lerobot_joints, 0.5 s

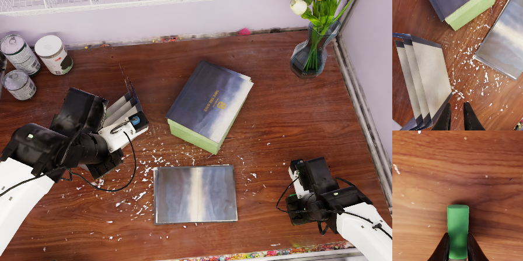R joints 16 69 31 -41 2 4, 193 -256 25, 19 2 -98, 19 -98 1, 23. L joints -22 77 76 -66 -1 37, 281 189 213, 36 -16 -92, -82 -52 -23, 18. Camera 9 -6 874, 43 2 -90, 1 -100 -2
{"right_j1.pos": 15.7, "right_j2.pos": 68.6, "right_j3.pos": 30.6, "right_j4.pos": -41.2, "right_j5.pos": 1.6, "right_j6.pos": 4.5, "right_grip.pos": 25, "left_j1.pos": -22.1, "left_j2.pos": 76.7, "left_j3.pos": 75.8, "left_j4.pos": -65.6, "left_j5.pos": -0.6, "left_j6.pos": 37.1, "left_grip.pos": 19}

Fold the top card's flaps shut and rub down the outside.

{"right_j1.pos": 15.4, "right_j2.pos": 67.6, "right_j3.pos": 31.5, "right_j4.pos": -39.9, "right_j5.pos": 1.6, "right_j6.pos": 4.5, "right_grip.pos": 0, "left_j1.pos": -10.5, "left_j2.pos": 89.7, "left_j3.pos": 90.0, "left_j4.pos": -68.2, "left_j5.pos": 8.0, "left_j6.pos": 38.1, "left_grip.pos": 19}
